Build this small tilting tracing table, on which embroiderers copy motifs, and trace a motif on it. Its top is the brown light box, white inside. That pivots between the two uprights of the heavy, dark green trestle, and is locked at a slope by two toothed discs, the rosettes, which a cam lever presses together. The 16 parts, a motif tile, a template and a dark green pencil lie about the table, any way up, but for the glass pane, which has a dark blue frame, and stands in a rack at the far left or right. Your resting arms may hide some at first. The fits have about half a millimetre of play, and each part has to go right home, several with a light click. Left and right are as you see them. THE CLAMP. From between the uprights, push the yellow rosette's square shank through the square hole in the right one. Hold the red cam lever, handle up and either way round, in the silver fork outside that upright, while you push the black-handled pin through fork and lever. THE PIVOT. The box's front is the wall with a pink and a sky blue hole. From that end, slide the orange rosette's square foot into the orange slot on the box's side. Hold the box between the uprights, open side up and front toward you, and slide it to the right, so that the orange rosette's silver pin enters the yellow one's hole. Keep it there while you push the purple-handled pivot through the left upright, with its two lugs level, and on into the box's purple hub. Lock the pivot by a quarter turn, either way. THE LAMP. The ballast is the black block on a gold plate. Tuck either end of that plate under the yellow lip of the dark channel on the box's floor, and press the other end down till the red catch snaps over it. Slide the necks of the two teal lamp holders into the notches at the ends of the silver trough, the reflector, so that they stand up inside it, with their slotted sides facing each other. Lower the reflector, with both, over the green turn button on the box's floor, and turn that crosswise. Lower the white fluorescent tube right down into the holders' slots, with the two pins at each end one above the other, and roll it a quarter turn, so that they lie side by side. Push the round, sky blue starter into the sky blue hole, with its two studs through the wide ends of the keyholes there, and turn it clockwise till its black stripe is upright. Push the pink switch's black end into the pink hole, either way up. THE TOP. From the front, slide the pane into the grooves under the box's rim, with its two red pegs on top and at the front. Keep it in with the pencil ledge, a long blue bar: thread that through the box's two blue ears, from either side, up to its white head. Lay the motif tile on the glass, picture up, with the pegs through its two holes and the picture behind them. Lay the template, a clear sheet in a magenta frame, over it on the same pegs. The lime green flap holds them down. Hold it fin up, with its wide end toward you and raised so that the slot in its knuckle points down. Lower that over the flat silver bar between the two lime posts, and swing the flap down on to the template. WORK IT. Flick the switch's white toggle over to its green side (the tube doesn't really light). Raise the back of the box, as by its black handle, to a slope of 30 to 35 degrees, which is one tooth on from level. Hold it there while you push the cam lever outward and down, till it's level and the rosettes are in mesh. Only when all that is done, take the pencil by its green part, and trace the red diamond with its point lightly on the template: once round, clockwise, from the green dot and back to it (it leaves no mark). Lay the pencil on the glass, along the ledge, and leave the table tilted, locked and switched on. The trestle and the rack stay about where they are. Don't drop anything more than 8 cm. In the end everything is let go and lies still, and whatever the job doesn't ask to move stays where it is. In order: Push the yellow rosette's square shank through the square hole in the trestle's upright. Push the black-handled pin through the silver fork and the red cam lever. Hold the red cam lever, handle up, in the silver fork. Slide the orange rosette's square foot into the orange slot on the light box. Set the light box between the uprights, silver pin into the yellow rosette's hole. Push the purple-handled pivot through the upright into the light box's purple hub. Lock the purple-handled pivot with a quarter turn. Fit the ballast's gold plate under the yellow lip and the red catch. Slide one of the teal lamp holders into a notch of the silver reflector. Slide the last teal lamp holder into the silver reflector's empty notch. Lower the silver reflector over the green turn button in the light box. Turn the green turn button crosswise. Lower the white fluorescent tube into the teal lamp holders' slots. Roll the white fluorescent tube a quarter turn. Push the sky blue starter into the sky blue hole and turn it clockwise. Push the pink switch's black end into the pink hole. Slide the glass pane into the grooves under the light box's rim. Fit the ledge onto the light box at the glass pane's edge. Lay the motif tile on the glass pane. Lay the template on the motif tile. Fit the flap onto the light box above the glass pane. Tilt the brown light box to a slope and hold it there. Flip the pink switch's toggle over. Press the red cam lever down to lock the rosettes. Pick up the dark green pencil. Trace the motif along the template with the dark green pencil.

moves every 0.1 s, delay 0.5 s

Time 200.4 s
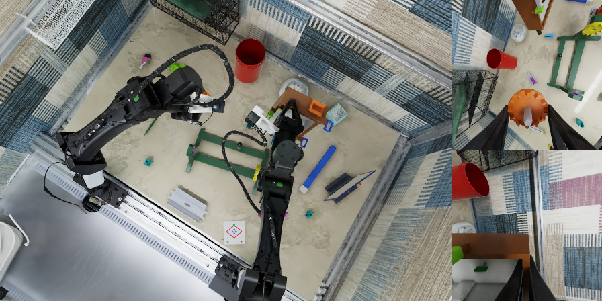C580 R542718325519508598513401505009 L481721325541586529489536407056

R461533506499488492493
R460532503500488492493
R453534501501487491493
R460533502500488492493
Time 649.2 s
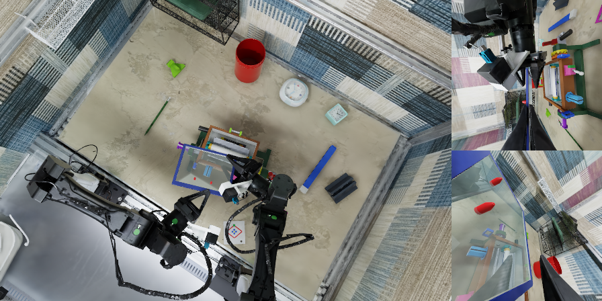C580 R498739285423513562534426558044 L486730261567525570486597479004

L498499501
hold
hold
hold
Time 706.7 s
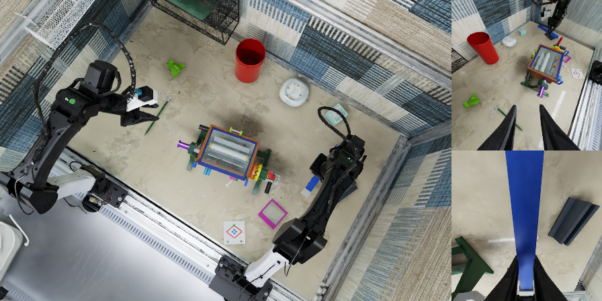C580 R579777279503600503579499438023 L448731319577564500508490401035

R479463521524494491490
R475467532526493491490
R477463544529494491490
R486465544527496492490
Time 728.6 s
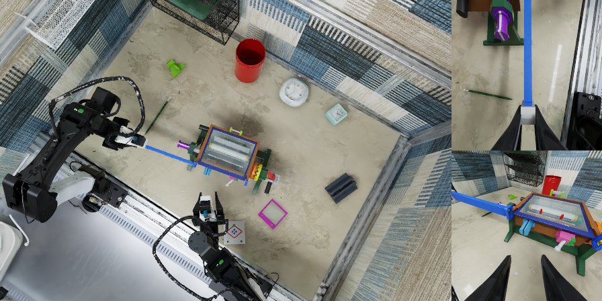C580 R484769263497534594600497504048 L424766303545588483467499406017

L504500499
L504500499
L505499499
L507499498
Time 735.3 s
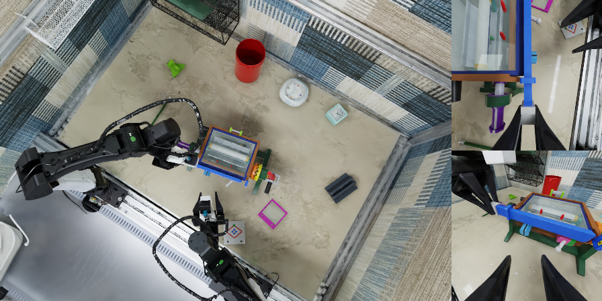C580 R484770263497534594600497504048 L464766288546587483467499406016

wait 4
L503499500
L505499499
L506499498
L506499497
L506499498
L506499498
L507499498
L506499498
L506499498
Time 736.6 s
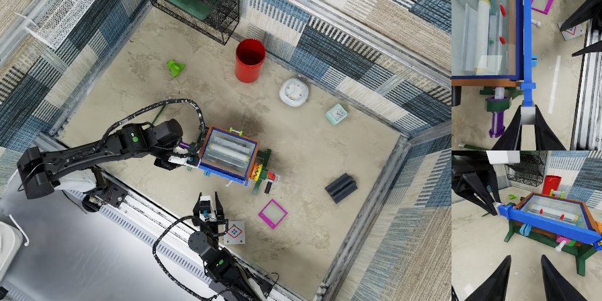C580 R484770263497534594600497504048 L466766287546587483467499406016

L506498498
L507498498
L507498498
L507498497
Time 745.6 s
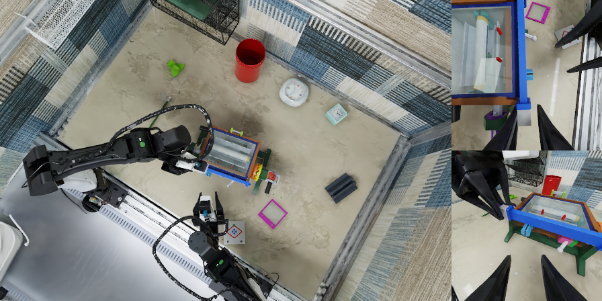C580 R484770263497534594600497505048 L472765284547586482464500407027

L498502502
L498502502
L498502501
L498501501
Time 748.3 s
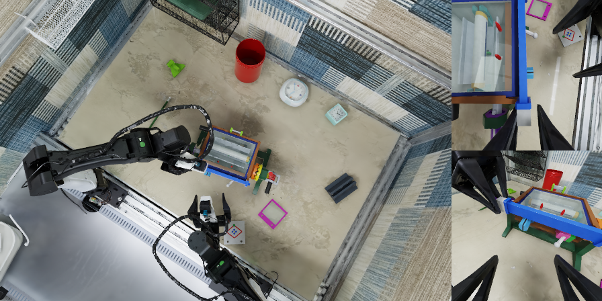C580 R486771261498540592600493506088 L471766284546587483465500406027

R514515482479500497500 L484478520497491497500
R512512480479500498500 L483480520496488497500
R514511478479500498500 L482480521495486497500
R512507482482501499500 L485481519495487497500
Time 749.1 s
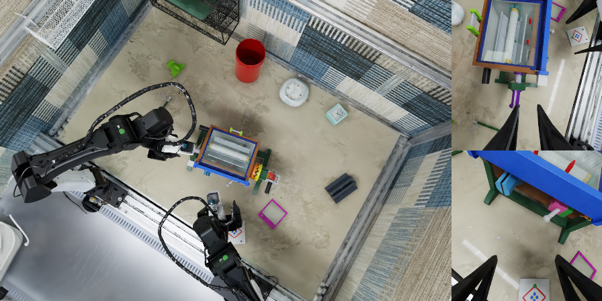C580 R496780253506575566598483510090 L461756296549587490481500402027

R511504469478502502500 L480482518495483495500
R509502475482502502500 L484485515496486495500
R508501471481502503500 L482483514496485495500
R508500466478503504500 L480482514496484494500
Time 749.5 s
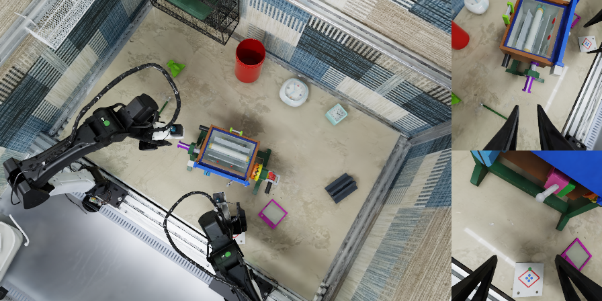C580 R500781248508585552598484510090 L454751304552586498499498400027

R508500461475505505500 L476482517496482494500
R507500458474506506500 L478482515497483494500
R504500466480504505500 L488486507497490495500
R502506472484502505500 L494489504498493495500
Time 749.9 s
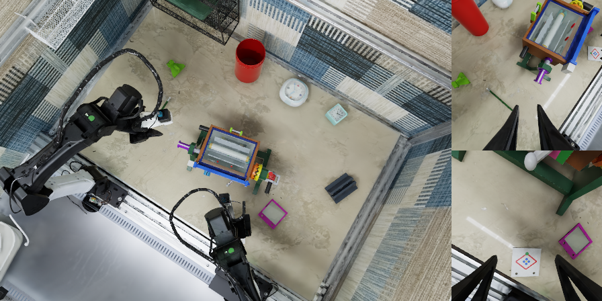C580 R503782240508593535599488509090 L446748311554584505517495402027

R500510478488501504500 L497490503498495495500
R500514481490502503500 L497490503499495496500
R501516481490501503500 L497491503499496496500
R501514483491502503500 L498492502499497496500
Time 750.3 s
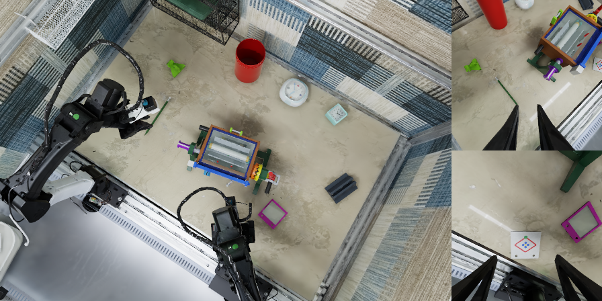C580 R506783231506599514600494503090 L438744316555583514536492407027

R500511488493502502500 L499492502499497496500
R499507491495501502500 L498491502499497496500
R500505492496500501500 L497491503500496496500
R500503493497500501500 L495490504500495496500
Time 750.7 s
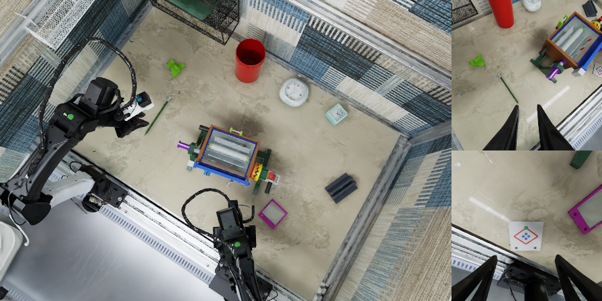C580 R506785227504600507600496503090 L436743317555582516540490409027

R501503493497500501500 L496490503500496496500
R501502492497500501500 L499492502500498496500
R501502492496500501500 L501493501500499497500
R500501493497500501500 L503493500500500497500
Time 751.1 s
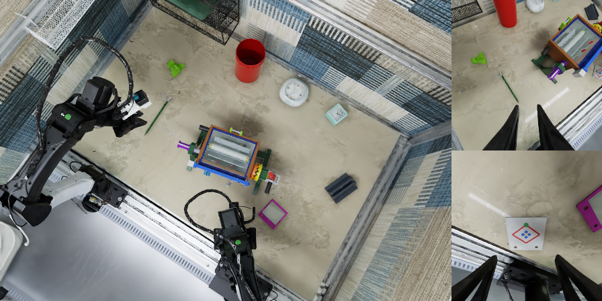C580 R506788225502600503600498501090 L434743318555582517544489411027

R500501494 L503494500500500497500
R501501495 L503493500500500497500
R501500497 L503493500500500497500
L503494501
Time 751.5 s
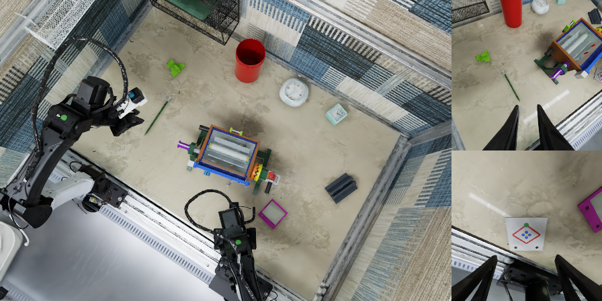C580 R506788225502600502600498501090 L432742319555581519547489413027

L502495501
L501498501
hold
hold
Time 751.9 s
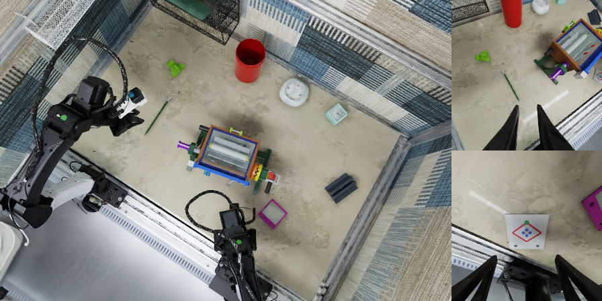C580 R506789224501600500600499501090 L433742319555581519548488413027

hold
hold
hold
hold
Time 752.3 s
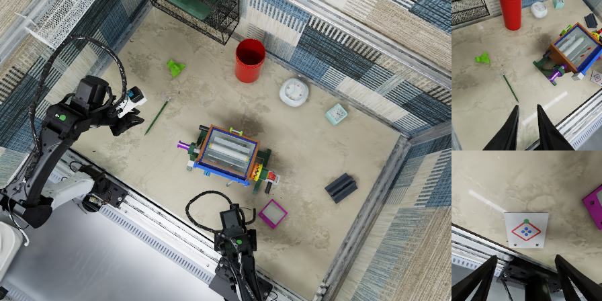C580 R506789223501600500600499501090 L433740319557580519547487413027

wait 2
R500508501
R500516501
R500517501
R500518501
R499516504
R500516503
R500514502
R500512502
R500511502
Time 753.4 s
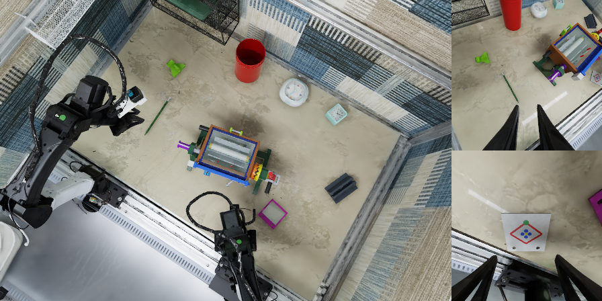C580 R506792223501600500600499501090 L433740319557580519547487413027

R500511501
R500511500
R500512500
R500509500
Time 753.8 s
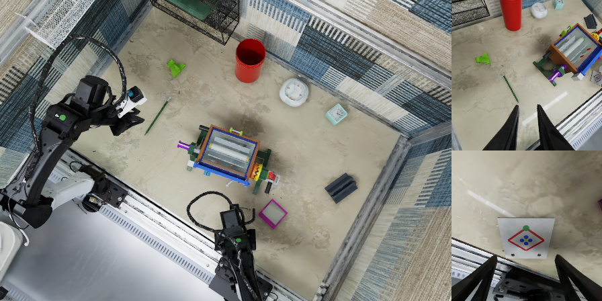C580 R506796223501600500600499501090 L433740319557580519547487413027

R500507500
R500505500
R500505499
R500505498
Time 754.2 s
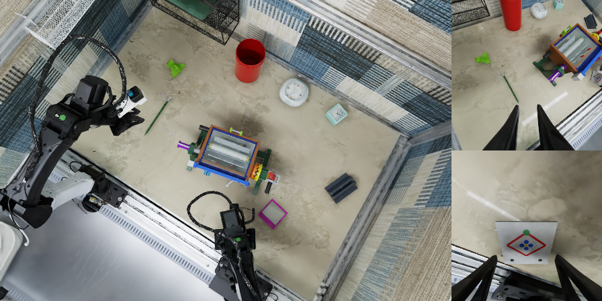C580 R506798224501600501600499501090 L433740319557580519547487413027

R501505498
R500503498
hold
hold
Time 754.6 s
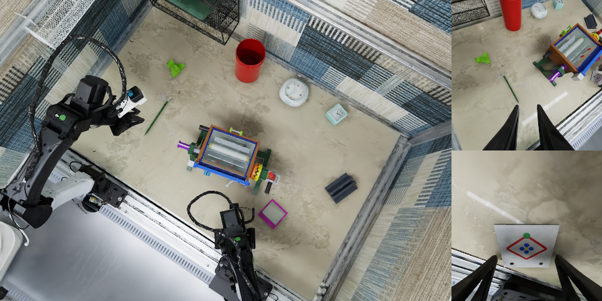C580 R506799224501600501600499501090 L433740319557580519547487413027

hold
hold
hold
hold
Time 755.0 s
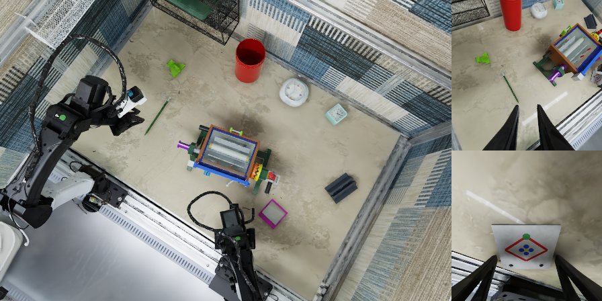C580 R506800224501600500600499501090 L433740319557580519547487413027

hold
R501500500500501500460
R501500500500501500460
R500500500500501500460
R500500500500500500460
R500500500500501500460
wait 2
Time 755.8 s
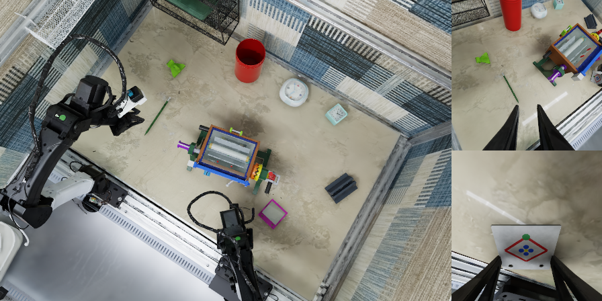C580 R506800224501600500600499501075 L433740319557580519547487413027

hold
hold
hold
hold
hold
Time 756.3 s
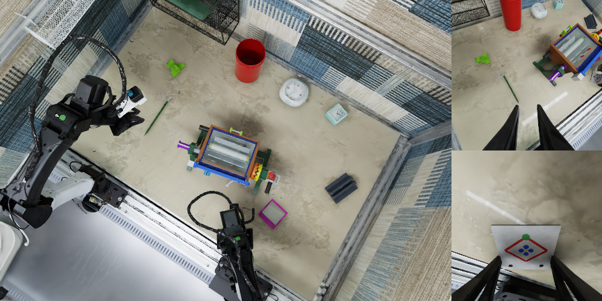C580 R506800224501600500600499501075 L433740319557580519547487413027

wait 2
R500490500
R500481501
R498463507
R496449516
R496440521501501500490
R497440518499503499490
R498444517496504499490
R498446518495505499490
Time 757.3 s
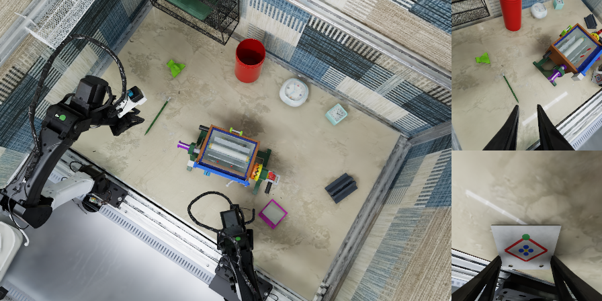C580 R506796224501600499600499500075 L433740319557580519547487413027

R497449523496506499490
R497451528497508499490
R497457534497509499490
R497462538497510499490
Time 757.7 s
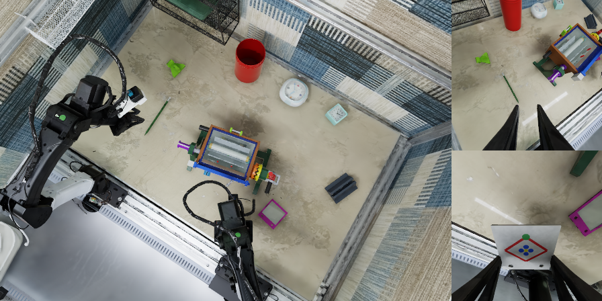C580 R504777234500600504600500498075 L433740319557580519547487413027

R498472538498510499490
R499479537498509499490
R500484531498508499490
R500488533499508499490
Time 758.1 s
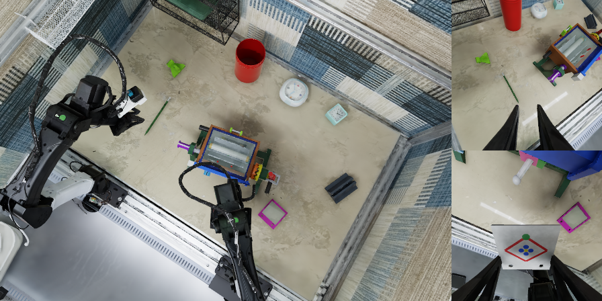C580 R501762246500600503600500492075 L433740319557580519547487413027

R500492536499508499490
R500494535500508499490
R501499537500508499490
R501502534500508499490
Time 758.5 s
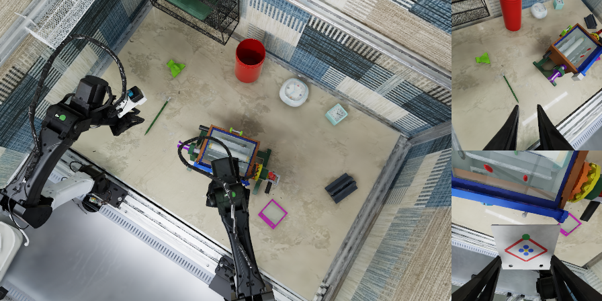C580 R500755260500600502599500483075 L433740319557580519547487413027

R502502533500508499490
R502502524500506498490
R503503518500505498490
R504503514500504498490
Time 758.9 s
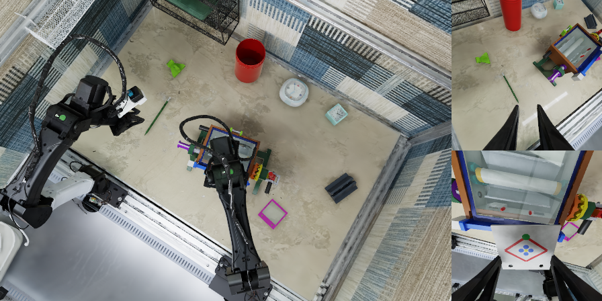C580 R498754272500600502597500476075 L433740319557580519547487413027

R504504514500504498490
R505504514500503498490
R505503512500503498490
R505502511501502498490
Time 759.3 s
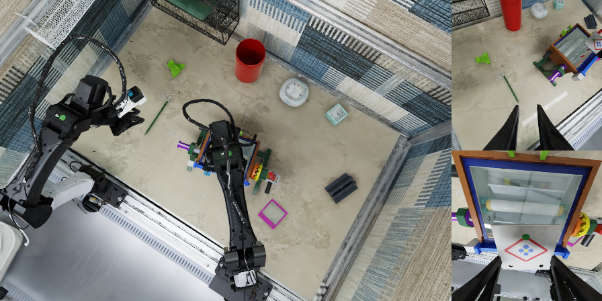C580 R497756281500600501595500470075 L433740319557580519547487413027

R504502510501502498490
R504502510
R504502511501502498490
R504501509
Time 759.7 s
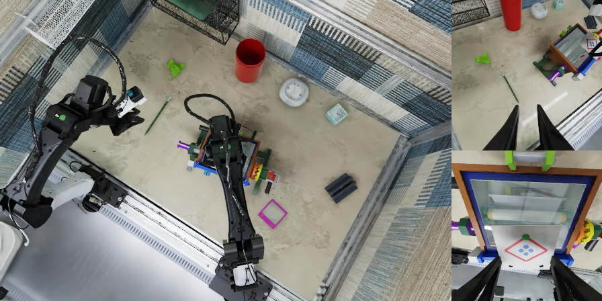C580 R497758285500600501595500468075 L433740319557580519547487413027

R505500507
R505498505
R505498505
R505498505
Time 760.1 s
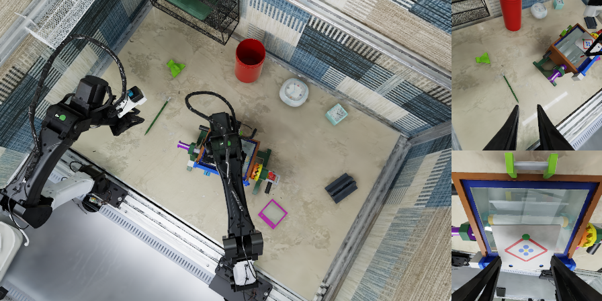C580 R497759287500600500594500466075 L433740319557580519547487413027

R505498504
R504499503
R503499501
hold
hold
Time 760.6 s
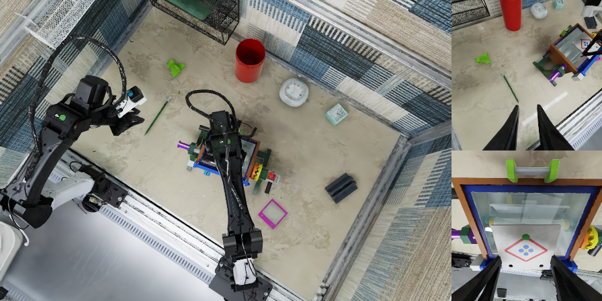C580 R497760288500600501594500466075 L433740319557580519547487413027

hold
hold
hold
hold
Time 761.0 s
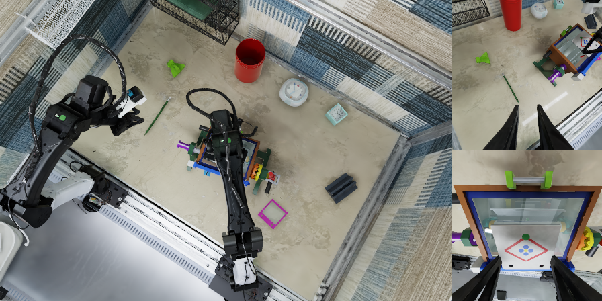C580 R498759289502600502594499465075 L433740319557580519547487413027

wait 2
R500502501
R500504501501500501490
R500507501
R500509501
R500508499
R500506499501500501490
R499503499
hold
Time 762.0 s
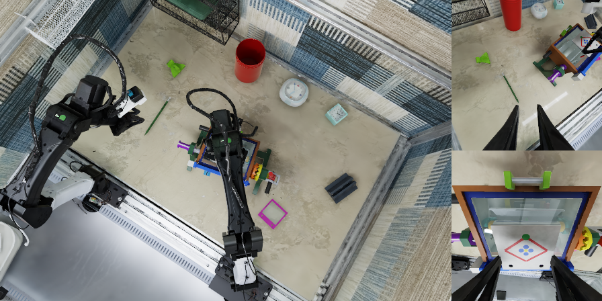C580 R498760289502600501594499465075 L433740319557580519547487413027

R499497500
R499497499
R499497498
R499496498
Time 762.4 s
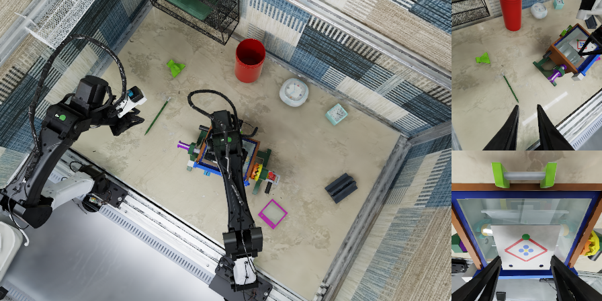C580 R499763289502600500593498465075 L433740319557580519547487413027

R499494499
R499493500
R499495500
R499498499
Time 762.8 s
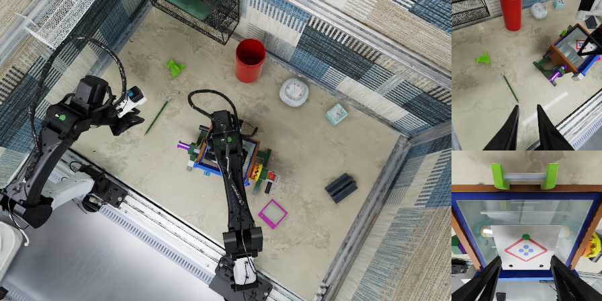C580 R499764289502600499593498465075 L433740319557580519547487413027

hold
hold
hold
hold
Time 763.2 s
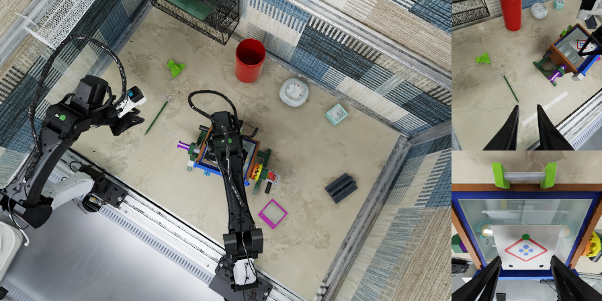C580 R499763289502600502593499465075 L433740319557580519547487413027

hold
hold
R500502501
R500503501
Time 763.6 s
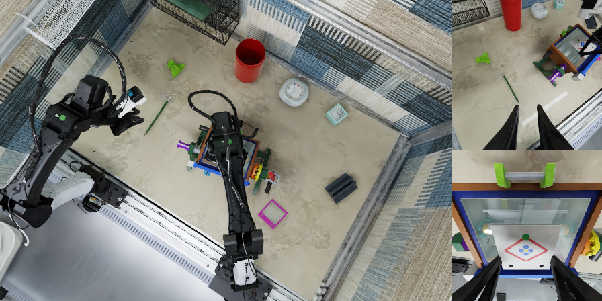C580 R498763289501600502593499465075 L433740319557580519547487413027

R500505501
R500506501
R500506501
R500505502
R500505501
R500505500
R500503500
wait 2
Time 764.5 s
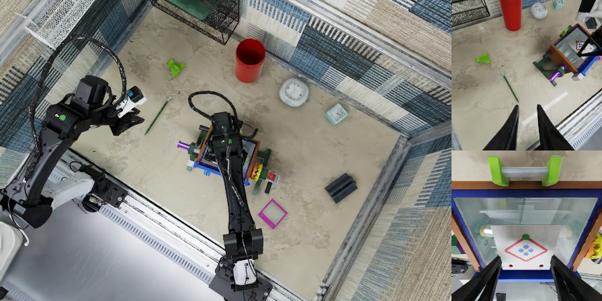C580 R498765289501600501593499464075 L433740319557580519547487413027

hold
hold
hold
hold
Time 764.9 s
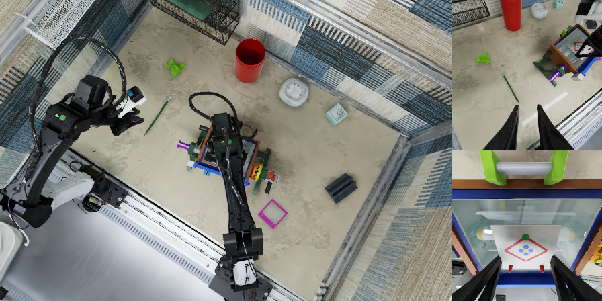C580 R498766288501600501593499464075 L433740319557580519547487413027

hold
hold
R500500500500500500514
R500500500500500500514
R500500500500500500512
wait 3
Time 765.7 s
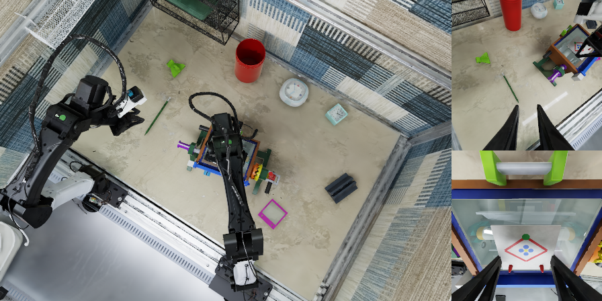C580 R498766288501600501593499464075 L433740319557580519547487413027

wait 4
R500490500
R500480500
R500480500
R500488500
R501500496497500500500
R500503496496500500500
R500503498
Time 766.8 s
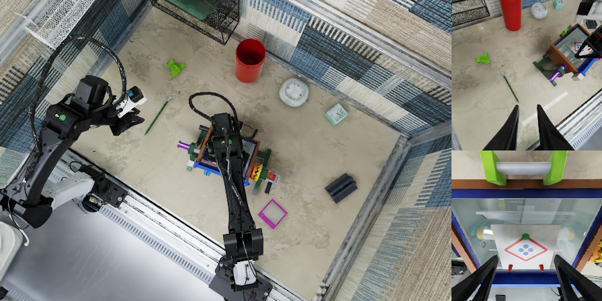C580 R498765288501600502593499464087 L433740319557580519547487413027

R500503499
R500503501
R500504502
R500505502
